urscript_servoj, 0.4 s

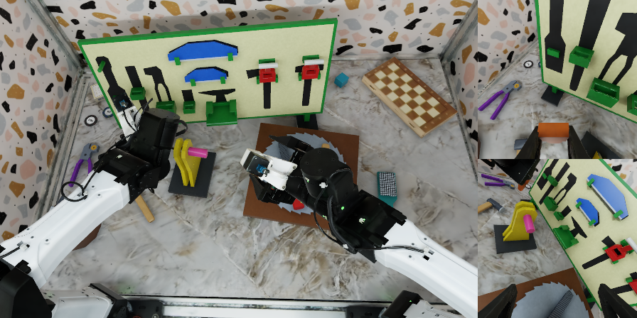R joints 44 71 49 -2 1 -32, 290 -26 239, 67 62 -41, 74 -46 50, 85. L joints -25 84 60 -26 -46 -38, 379 260 195, 71 45 -54, 52 -85 -4, 26. Camera -13 -21 860, 44 7 -90, 3 -100 -6
servoj([0.7672, 1.2320, 0.8473, -0.0407, 0.0164, -0.5662]) # right
rq_move(21) # right
servoj([-0.4427, 1.4651, 1.0423, -0.4557, -0.8003, -0.6589]) # left
rq_move(185) # left

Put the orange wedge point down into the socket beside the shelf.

servoj([0.7400, 0.8598, 0.5655, -0.1759, -0.2209, -0.1424]) # right
rq_move(14) # right
servoj([-0.4399, 1.6877, 1.3571, -0.3739, -0.4512, -0.3257]) # left
rq_move(255) # left
